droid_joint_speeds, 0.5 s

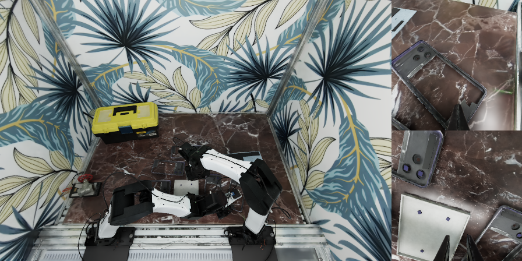R joints 45 100 70 -52 1 28, 244 -62 69, 10 9 -99, 29 -96 -6, 20. L joints -79 122 69 16 -9 -6, 128 -229 43, 28 -75 -60, -93 -36 0, 0. Camera -110 -61 878, 62 -1 -78, -1 -100 0

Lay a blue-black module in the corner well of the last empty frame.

[0.10, 0.26, 0.07, -0.01, 0.00, 0.68, 0.79, 0.00, 0.00, 0.00, 0.00, 0.00, 0.00, 1.00]
